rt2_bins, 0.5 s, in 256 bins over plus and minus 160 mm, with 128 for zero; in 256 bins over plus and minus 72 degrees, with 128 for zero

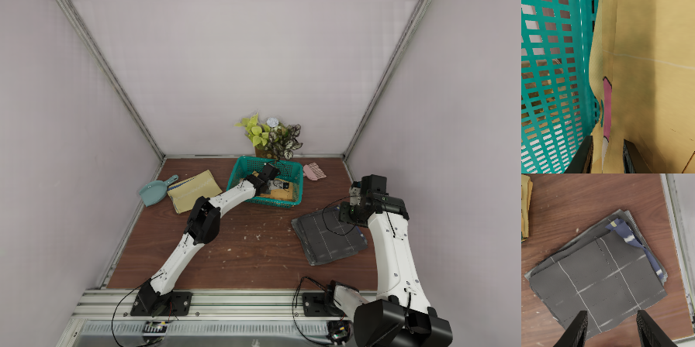R 253 -382 179, 35 -9 -93, -26 -97 0, 45. L 529 -84 38, 68 -12 -73, -72 10 -69, 25. Camera -54 -64 798, 65 1 -76, 0 -100 -1

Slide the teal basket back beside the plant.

0 128 128 128 128 128 128 134 129 129 128 128 128 128 187
